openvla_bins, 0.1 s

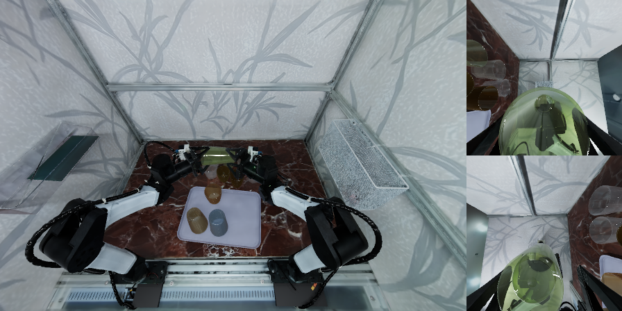R -19 11 691, -82 -43 38, 1 65 76, 94. L -108 0 685, 80 -46 38, 0 -64 -77, 82. Camera 799, 0 -64 -77

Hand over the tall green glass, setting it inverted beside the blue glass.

128 128 128 128 128 128 255 128 128 128 127 128 128 184
